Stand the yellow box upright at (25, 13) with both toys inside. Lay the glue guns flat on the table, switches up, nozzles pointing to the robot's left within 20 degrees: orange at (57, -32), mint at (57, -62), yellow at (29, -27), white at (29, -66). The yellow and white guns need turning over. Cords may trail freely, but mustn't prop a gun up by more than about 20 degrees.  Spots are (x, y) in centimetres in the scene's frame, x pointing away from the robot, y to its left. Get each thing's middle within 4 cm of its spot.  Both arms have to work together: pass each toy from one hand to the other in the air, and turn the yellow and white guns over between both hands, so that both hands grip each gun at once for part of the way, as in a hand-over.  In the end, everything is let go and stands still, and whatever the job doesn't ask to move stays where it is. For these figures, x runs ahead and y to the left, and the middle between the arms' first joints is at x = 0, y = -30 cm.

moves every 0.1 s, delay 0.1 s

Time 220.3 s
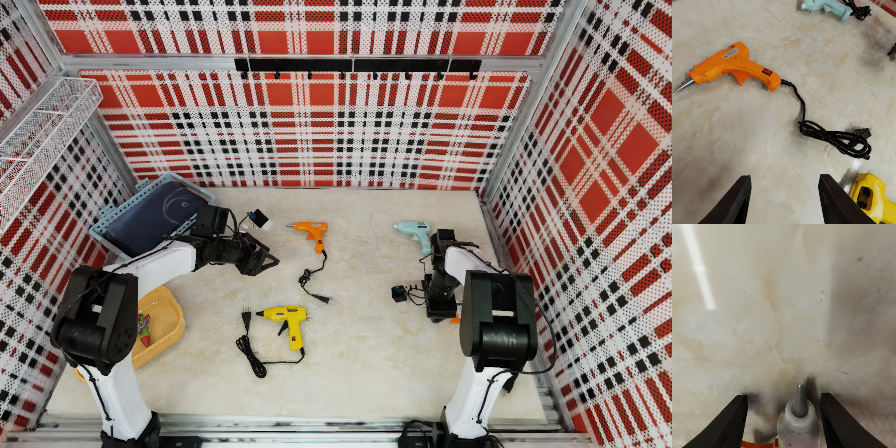C551 R564724359504600498503502600053 L459701387570563532557477421048

R499452506504500499500
R500436514508501499500
R500430517510501498500
R501434514510501498500
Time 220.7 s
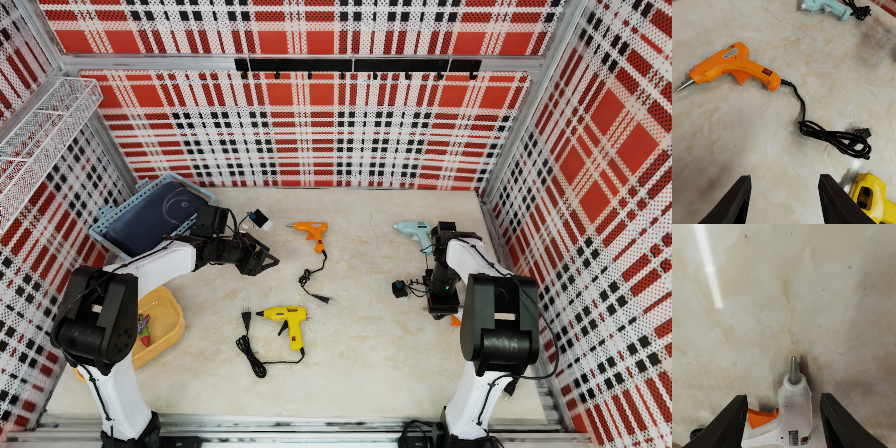C551 R563715359504600496502504600053 L459701387570563532557477421048

R501455508507501499500
R502472504505502499500
R502482505505502499500
R503484509506502499500
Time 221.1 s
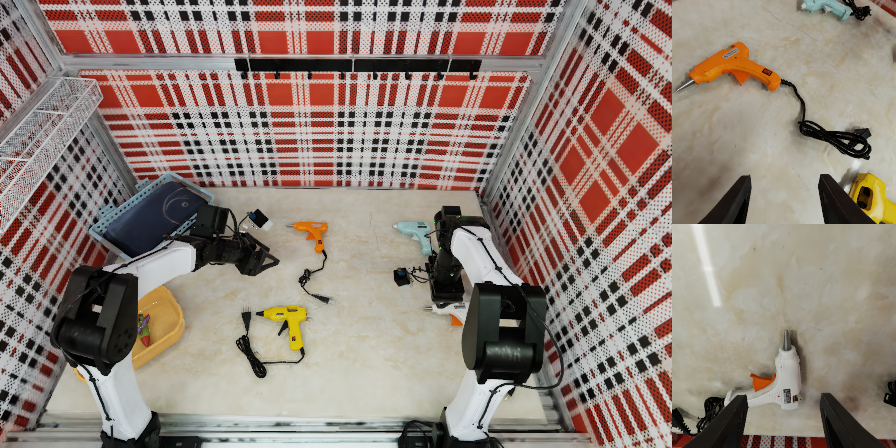C551 R562705359504600496502503600053 L459701387570563532557477421048

R503483512508502499500
R503484513509502499500
R503485512508502499500
R503489510507502499500
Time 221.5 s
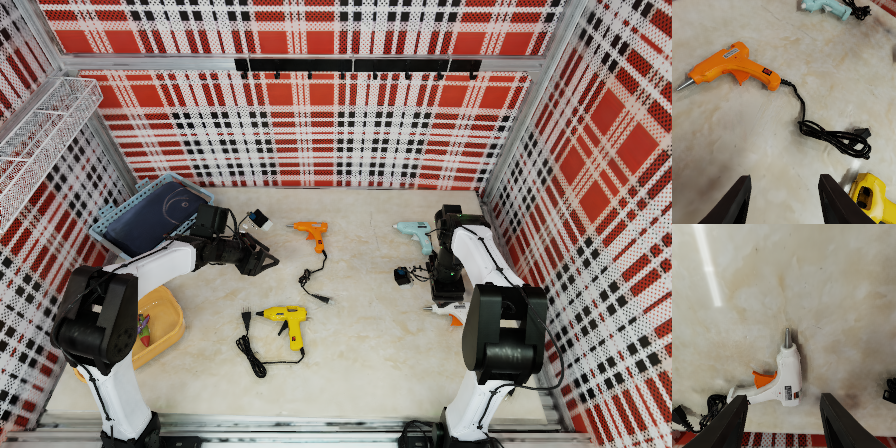C551 R562703360504600498502502600053 L459701387570563532557477421048

R502493508505501499500
R502498504
R502500502
R502501501
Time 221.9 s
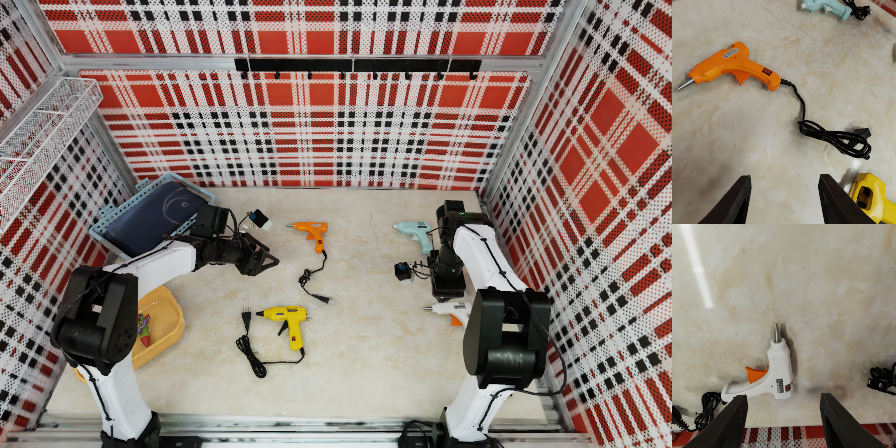C551 R562701362504600503503497600053 L459701387570563532557477421048

hold
hold
hold
hold
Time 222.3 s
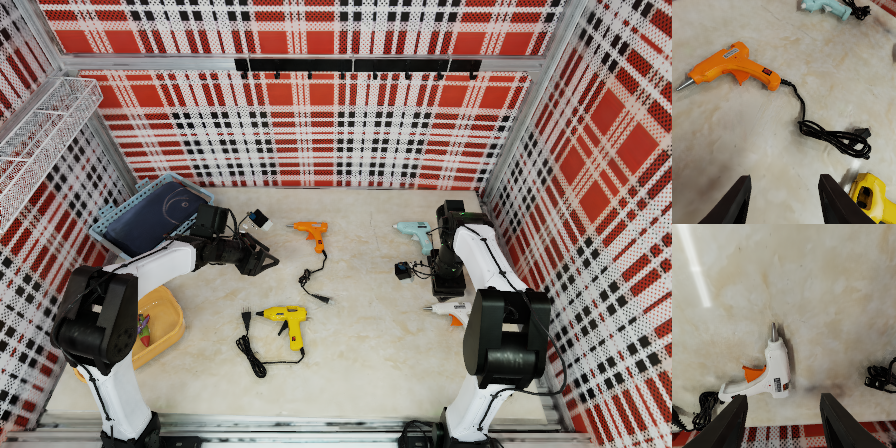C551 R563700362505600503503496600053 L459701387570563532557477421048

hold
hold
hold
hold
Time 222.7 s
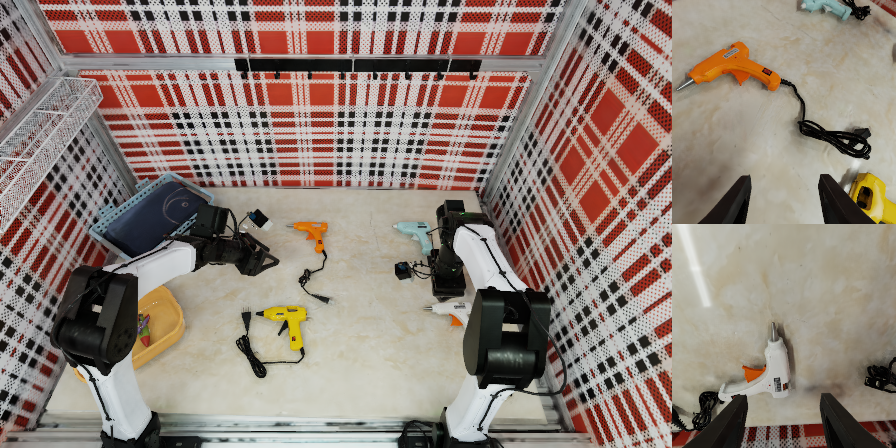C551 R563700362505600503503496600053 L459701387570563532557477421048

hold
hold
hold
hold
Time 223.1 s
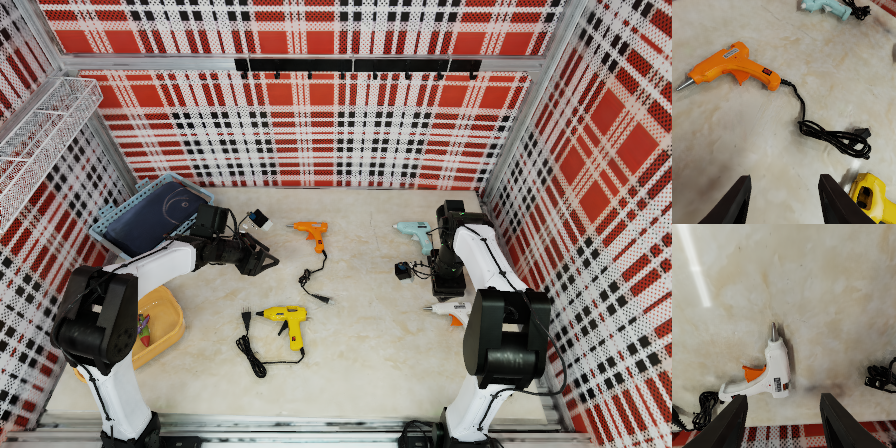C551 R563701362505600503503497600053 L459701387570563532557477421048

hold
hold
hold
hold
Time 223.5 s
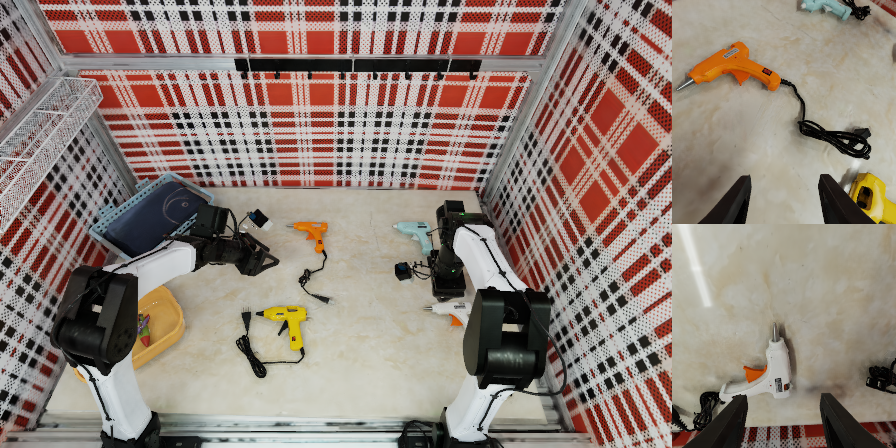C551 R563701362505600503503497600053 L459701387570563532557477421048

done
